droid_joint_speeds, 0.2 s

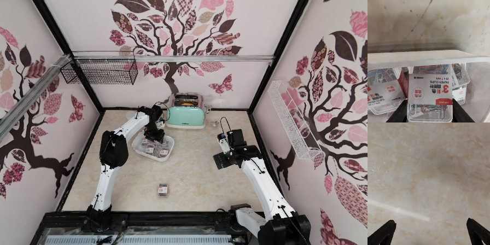R joints 7 64 55 -57 0 -14, 252 -270 170, 40 5 -92, 34 -94 9, 93. L joints -22 137 124 -76 8 -3, 417 97 73, -6 -13 -99, -35 -93 14, 49. Camera -117 -63 890, 64 0 -77, 0 -100 0

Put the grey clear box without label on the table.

[0.00, 0.00, 0.00, 0.00, 0.00, 0.00, 0.00, 0.00, -0.01, -0.03, 0.03, 0.00, -0.01, 0.68]
